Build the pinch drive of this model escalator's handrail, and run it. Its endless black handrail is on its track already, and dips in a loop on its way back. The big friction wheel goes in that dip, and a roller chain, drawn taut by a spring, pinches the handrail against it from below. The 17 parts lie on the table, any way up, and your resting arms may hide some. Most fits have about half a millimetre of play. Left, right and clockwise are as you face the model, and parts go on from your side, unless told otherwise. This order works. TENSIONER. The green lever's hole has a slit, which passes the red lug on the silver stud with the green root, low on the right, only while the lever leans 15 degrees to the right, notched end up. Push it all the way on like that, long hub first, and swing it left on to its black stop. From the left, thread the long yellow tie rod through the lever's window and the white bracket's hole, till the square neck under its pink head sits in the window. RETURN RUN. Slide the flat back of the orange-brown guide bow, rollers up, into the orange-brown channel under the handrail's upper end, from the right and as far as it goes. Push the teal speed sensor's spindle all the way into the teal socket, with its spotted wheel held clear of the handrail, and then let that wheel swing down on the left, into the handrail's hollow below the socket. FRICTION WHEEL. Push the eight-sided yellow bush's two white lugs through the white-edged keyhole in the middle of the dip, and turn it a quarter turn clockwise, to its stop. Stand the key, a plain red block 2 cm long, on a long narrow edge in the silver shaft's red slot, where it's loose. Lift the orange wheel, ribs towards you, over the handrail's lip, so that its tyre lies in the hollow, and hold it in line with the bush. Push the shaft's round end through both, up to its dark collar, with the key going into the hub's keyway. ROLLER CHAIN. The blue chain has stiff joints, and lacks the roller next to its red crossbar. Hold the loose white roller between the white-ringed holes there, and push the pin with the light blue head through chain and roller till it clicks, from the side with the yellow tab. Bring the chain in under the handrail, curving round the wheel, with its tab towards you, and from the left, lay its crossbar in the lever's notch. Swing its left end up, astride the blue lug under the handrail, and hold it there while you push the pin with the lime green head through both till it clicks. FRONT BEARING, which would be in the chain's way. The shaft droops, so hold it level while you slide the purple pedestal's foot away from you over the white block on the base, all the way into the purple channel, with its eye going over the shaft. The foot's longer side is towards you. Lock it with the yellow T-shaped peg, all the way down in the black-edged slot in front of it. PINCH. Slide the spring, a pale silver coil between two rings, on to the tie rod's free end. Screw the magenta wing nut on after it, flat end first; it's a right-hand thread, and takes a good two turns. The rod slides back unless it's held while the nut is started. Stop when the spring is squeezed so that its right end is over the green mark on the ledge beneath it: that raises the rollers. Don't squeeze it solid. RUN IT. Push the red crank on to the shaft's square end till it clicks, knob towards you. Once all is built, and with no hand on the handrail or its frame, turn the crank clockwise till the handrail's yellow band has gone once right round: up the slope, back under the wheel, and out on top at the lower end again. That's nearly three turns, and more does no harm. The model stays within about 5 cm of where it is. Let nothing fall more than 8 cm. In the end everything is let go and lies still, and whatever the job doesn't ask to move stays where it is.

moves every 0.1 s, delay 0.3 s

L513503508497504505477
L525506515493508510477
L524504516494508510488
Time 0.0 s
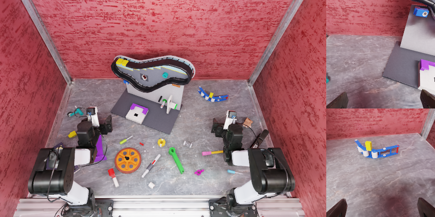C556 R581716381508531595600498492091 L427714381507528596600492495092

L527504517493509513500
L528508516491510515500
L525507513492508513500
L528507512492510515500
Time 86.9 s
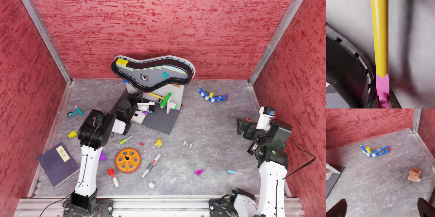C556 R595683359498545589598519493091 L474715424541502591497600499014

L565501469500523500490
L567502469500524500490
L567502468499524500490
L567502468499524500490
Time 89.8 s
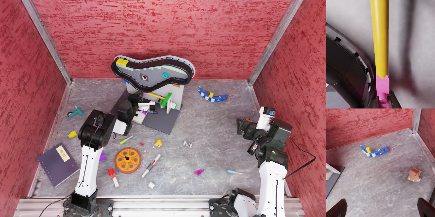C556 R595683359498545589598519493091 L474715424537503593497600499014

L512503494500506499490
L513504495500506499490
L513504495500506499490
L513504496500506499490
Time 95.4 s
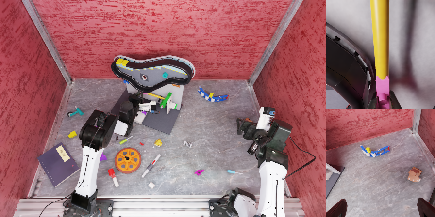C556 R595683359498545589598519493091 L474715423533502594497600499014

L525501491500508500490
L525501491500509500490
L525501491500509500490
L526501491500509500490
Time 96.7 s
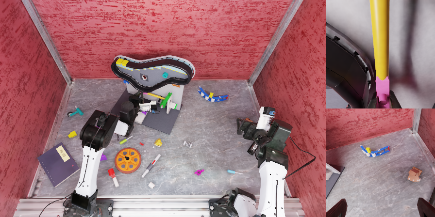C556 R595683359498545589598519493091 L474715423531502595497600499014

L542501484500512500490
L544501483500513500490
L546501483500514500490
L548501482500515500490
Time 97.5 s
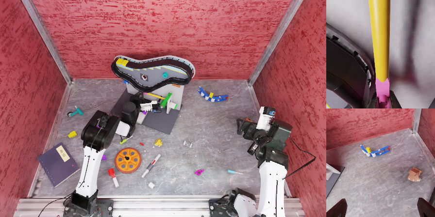C556 R595683359498545589598519493091 L474715423525502597497600499014

L554502481500518500490
L554502480500519500490
L555502480500519499490
L556502480500519499490
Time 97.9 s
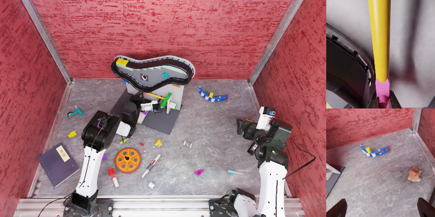C556 R595683359498545589598519493091 L474715423523502597497600499014

L556502480500520499490
L556502480500520499490
L557501480500520499490
L557502480500520499490
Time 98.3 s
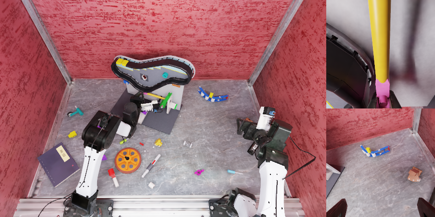C556 R595683359498545589598519493091 L474715422522502598497600499014

L557502480500521499490
L558502480500521500490
L558501479500521499490
L558502479500521499490
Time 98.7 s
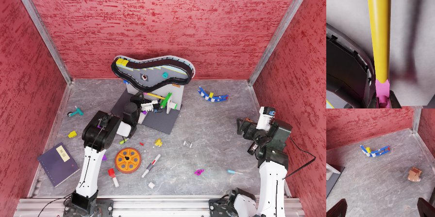C556 R595683359498545589598519493091 L474715422521502598497600499014

L559502479500521499490
L559502479500521500490
L559501479500521499490
L560502479499522499490
L560502479499522499490
L561502479499522499490
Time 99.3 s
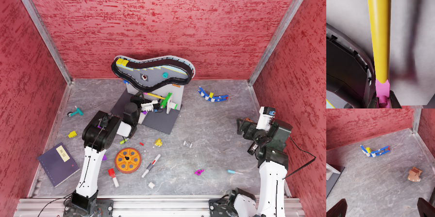C556 R595683359498545589598519493091 L474715422520502598497600499014

L561502479500522499490
L561501479500522499490
L562501479500522500490
L562502478500522500490
L562502478500522499490
L563501478500523499490
L563502478499523499490
L563502478500523499490
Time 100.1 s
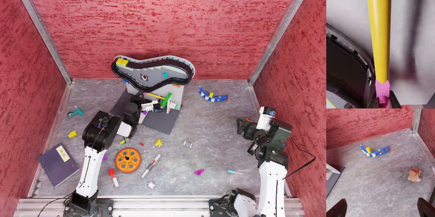C556 R595683359498545589598519493091 L474715422519502598497600499014

L564502478500523499490
L564502478500523499490
L565502477500523499490
L566502477499523499490
L567502477499524499490
L568501477500524499490
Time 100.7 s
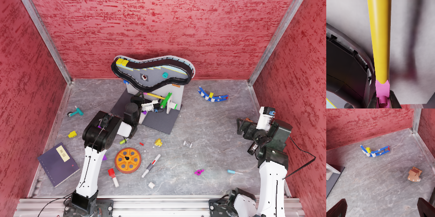C556 R595683359498545589598519493091 L474715422519502598497600499014

L570502476500524500490
L570501476500524499490
L570501476500525500490
L570501476500526500490
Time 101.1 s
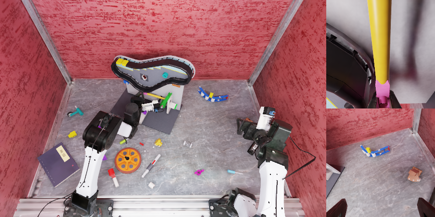C556 R595683359498545589598519493091 L474715422518502598497600499014

L570502477500526500490
L570501477500526499490
L570501476500526499490
L570502477500526500490
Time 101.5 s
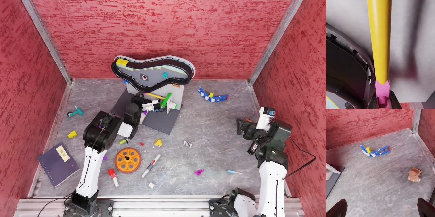C556 R595683359498545589598519493091 L474715422516502599497600499014

L570502477499526500490
L570501477500526499490
L570502477500526500490
L570501477500526499490
L570501477500526499490
L570501477500526500490
L500500500500500500490
hold
L503500499
L504500499
L504500499
L503500499
L504500499
L504500499
L504500499
L504500499
L503500499
L504500499
L504500499
L504500499
R494488507505496497460 L495501504500503500490
R487475513509492494460 L486501510500504499490
R488474514509492494460 L486501511500505499490
R485464517512490492460 L482502513500505499490
R483458518514489490460 L476502515500503498490
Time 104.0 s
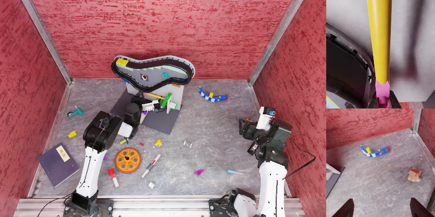C556 R595683360497545589598518494062 L474715422516502599497600499014

R483461516514489491477 L474501515
R481458516515489490500 L470502515
R479457517515488489500 L468502514500497498490
R480462515514489490500 L467502514500496498490
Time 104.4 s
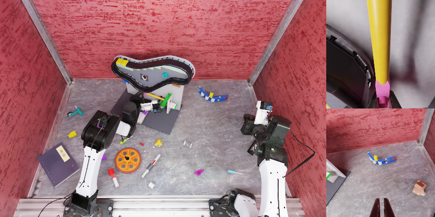C556 R590675364492537593599512504002 L474715423524503597497600498014

R476464518514488488500 L466503514500495498490
R472468520514487486500 L464502514501494498490
R477475517511489488500 L465501513501493497490
R476481519510490486500 L464500514501492497490
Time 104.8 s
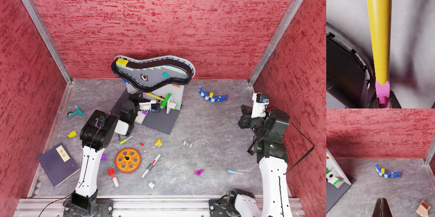C556 R584666368484527595599503516000 L473716424528503596496600497014

R473486521510489484500 L463500514501492497490
R475489519509490486500 L464500514501492497490
R476495520508492486500 L464500514502491497490
R474499521508492484500 L466499513502491497490
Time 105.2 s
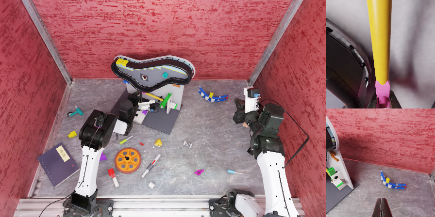C556 R576662373474521594595491528000 L472716425530504595496600497014

R473500520507492485500 L468499512502491497490
R473506520506492484500 L468500512502491497490
R474508519506493484500 L468500512502491497490
R472509519506493484500 L472500511501492497490
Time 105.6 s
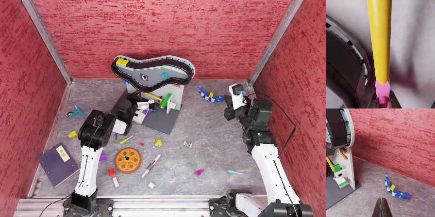C556 R567664378466522592590480538000 L471716425530504595496600497014

R471512517505493484500 L481502507501494498490
R471514516506493484500 L492502502501497499490
R471513516506493484500
R470515515506493484500
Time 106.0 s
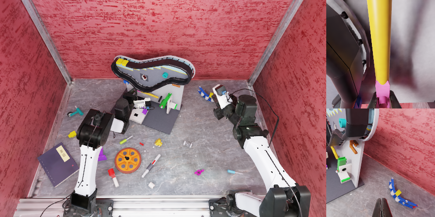C556 R555672383459527587580466549000 L464716428525503597498600498014

R470517514506492484500
R471515513507493485500
R470514514507492485500
R468514514508492484500
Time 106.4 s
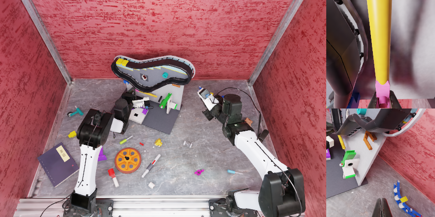C556 R545681386455533583569454556000 L463716428523502597499600499014

R469512513508492485500
R468513515509493485500
R467512517510493485500
R468511518511494486500
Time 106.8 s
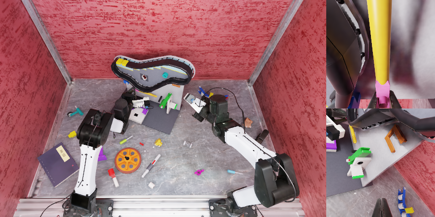C556 R534689388452539579555443561000 L463716428523501597499600499014

R469508523513494486500
R470505528514495487500
R474500528514497489500
R478499527512498492500
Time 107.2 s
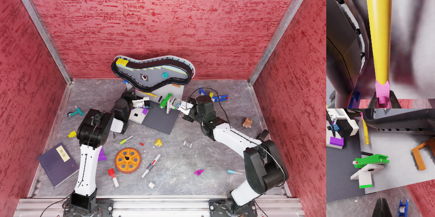C556 R523697391450542576540433563000 L463716428523501597499600499014

R481499524510499494500
R484499523509499495500
R485500519507499496500
R489499513505500497500
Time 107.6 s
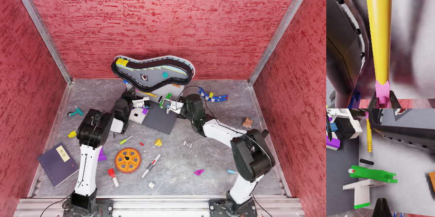C556 R516701397451540577530425558000 L463716428523501597499600499014

R491499512504500499500
R492499511504500499500
R492501512503500500500
R493502512
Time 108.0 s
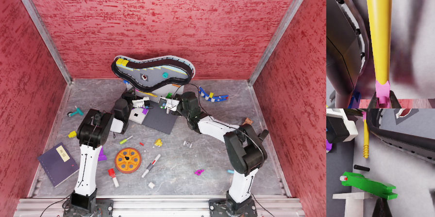C556 R511702402451538579526420555000 L463716428523501597499600499014

R493502512
R493501512
R493501510
R495500508
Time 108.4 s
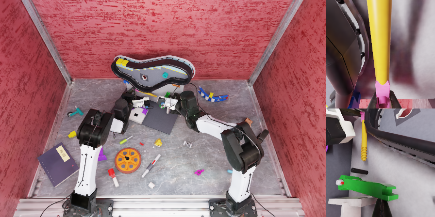C556 R510703405451537579526420554000 L463716428523501597499600499014

R496500505
R497500504
R497499504
R497500504
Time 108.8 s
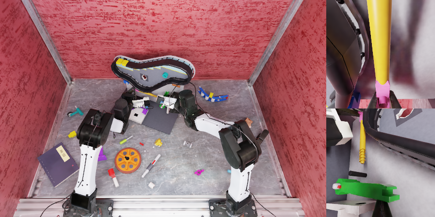C556 R509703406451537579526420554000 L463716428523501597499600499014

R497500504
R497500504
R498499502
R498499501
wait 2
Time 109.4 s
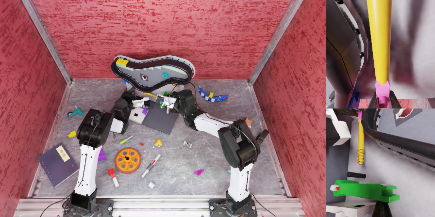C556 R509703407452536580526419553000 L463716428523502597498600499014

hold
hold
hold
R499500501500501500500
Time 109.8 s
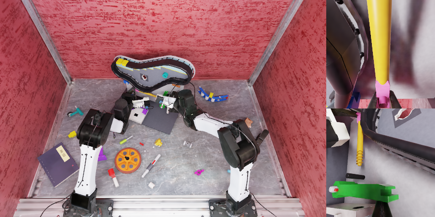C556 R508703408452536580526419552000 L463716428523502597498600499014

R497499502499502501500
R494498503
R493499504
R493501504
R494505503497501501500
R494507503496501500500
R493507503496501500500
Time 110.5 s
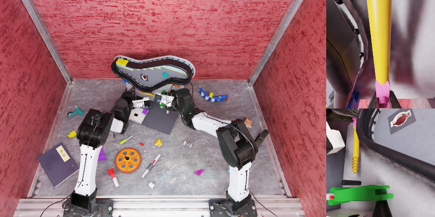C556 R506701409452533581527418550000 L463716428523502597498600499014

R496506501496502500500
R496506500496502500500
R497507500496502500500
R498507501497501500500
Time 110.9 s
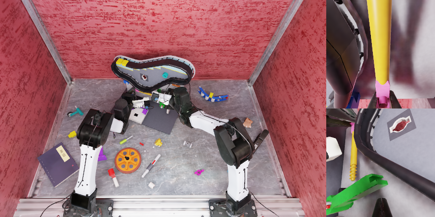C556 R503700411451533581527418550000 L463716428523502597498600499014

R498508501497501500500
R498508501496501500500
R498506501497501500500
R498505500497501500500
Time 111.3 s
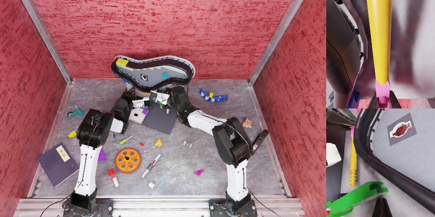C556 R501700411452533581527418550000 L463716428523502597498600499014

R499506499497501500500
R500507499496501500500
R501507499496501500500
R501507498496501500500
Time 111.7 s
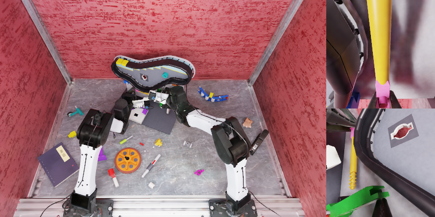C556 R499701412452533581527417550000 L463716428523502597498600499014

R500507498497501501500
R500508498497501501500
R501507498497501500500
R500507498
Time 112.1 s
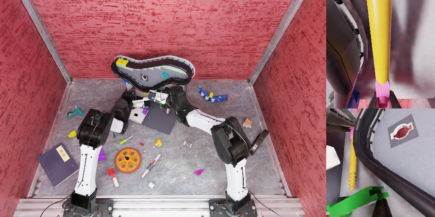C556 R499701412452533581527418550000 L463716428523502597498600499014

R500505498
R500503499
R499502499
hold
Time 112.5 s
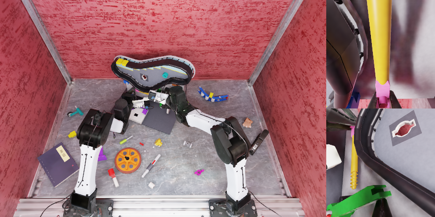C556 R500702412453535581528419551000 L463716428523502597498600499014

hold
hold
hold
L503499499
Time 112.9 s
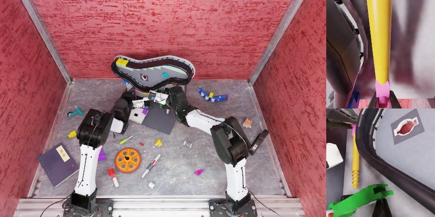C556 R500702412453536581528419552000 L463716428523502597498600499014

L506499498
L507499497499500501490
L506498497
L507497496500499502490
L506494497
L505492498
L504491498
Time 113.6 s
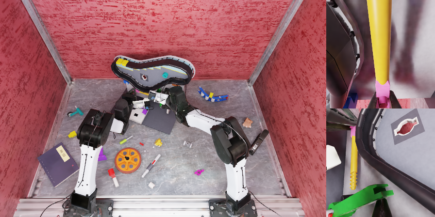C556 R500702412453536581528419552000 L463717427523503597498600497014

L504490498
L504490498
L504489499
L504489499
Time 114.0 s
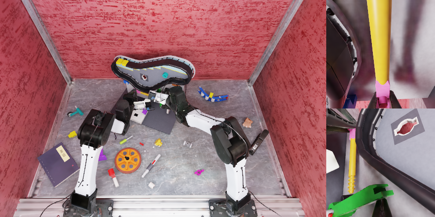C556 R500702412453536581528419552000 L464718427523504597496600497014

L504489499
L505489499
L503490499
L502491499
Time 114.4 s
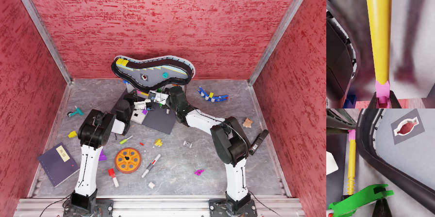C556 R500702412453536581528419552000 L465718427522504597496600496014

L501493500
L502494499
L502495499
L502495499
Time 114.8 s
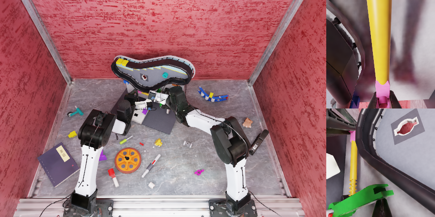C556 R500702412453536581528419552000 L466717426522504597496600497014

L502495499
L503495499
L503495499
L503495499
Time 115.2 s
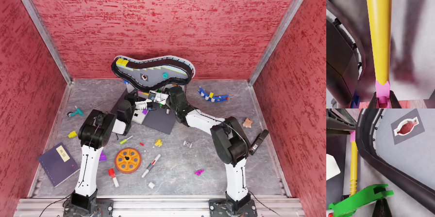C556 R500702412453536581528419552000 L466717426522504598496600497014

L503496499
L502497499
L502498499
L502499499
L502498499
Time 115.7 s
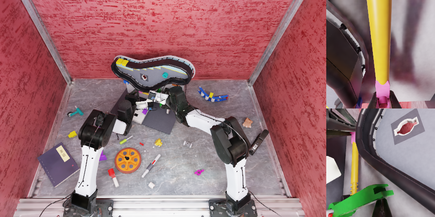C556 R500702412453536581528419552000 L467716426522503597496600498014

L503498499
L504498499
L505499498
L506499498
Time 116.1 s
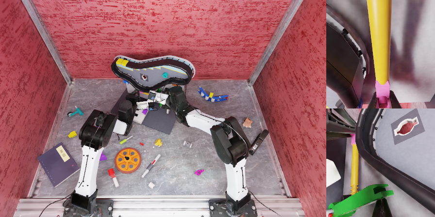C556 R500702412453536581528419552000 L468716425522503597496600498014

L506499497
L506500497
L506500497
L505500497
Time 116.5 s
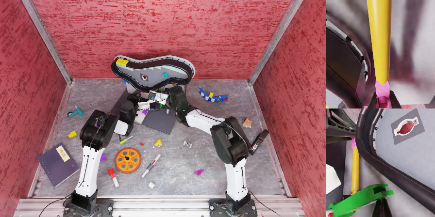C556 R500702412453536581528419552000 L470716425522503597496600498014

L505500497
L506500497
L506500498
L506500498
